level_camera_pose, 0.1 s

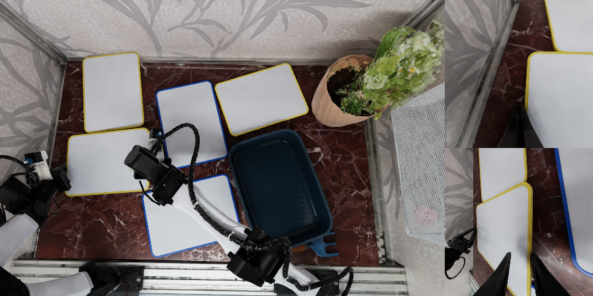R -242 761 112, -53 78 34, 83 55 5, 33. L -538 814 99, -7 70 71, 99 -5 15, 0. Camera 828, 0 98 20, 100 0 0
R439690278447578534583555505033 L366703275493570571599495515000

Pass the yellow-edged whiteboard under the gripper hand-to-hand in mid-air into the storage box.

R434674280430562536567574505030 L371708272500575566598488513000
